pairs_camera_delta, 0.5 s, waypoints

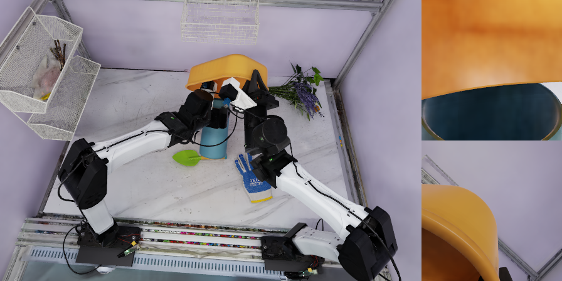R 112 -166 652, 1 -98 20, 66 -14 -73, 5. L 22 -104 874, 47 -32 82, 88 22 -42, 79. Camera 915, 1 -49 -87

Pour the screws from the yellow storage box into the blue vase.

R: position x=+1 y=+1 z=+0 rotation rx=+0.0 ry=+0.3 rz=+0.2 grip=-4 | L: position x=-2 y=+3 z=+2 rotation rx=-0.5 ry=-0.7 rz=+0.0 grip=-19
